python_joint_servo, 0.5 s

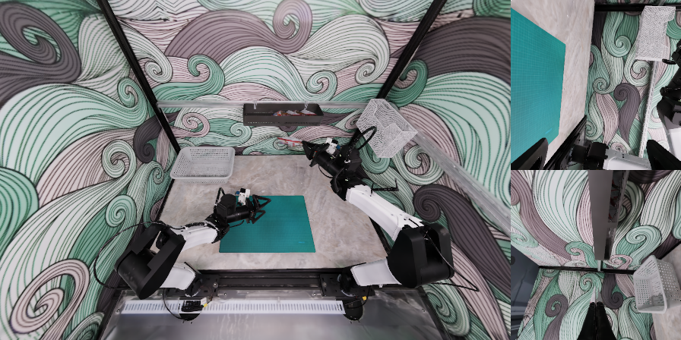R joints 11 88 63 28 -24 90, 459 -147 364, 82 58 6, 7 2 -100, 1. L joints -32 86 27 44 36 -83, 268 14 164, 33 -92 -20, 9 -18 98, 90. Camera -58 59 800, 65 0 -76, 0 -100 0
right.servo_j([0.187, 1.531, 1.097, 0.490, -0.427, 1.575])
right.gripper.move(0.001)
left.servo_j([-0.558, 1.498, 0.478, 0.760, 0.636, -1.442])
left.gripper.move(0.090)

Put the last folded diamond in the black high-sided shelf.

right.servo_j([0.272, 1.674, 1.471, 0.170, -0.143, 1.579])
right.gripper.move(0.000)
left.servo_j([-0.559, 1.490, 0.493, 0.748, 0.632, -1.443])
left.gripper.move(0.091)
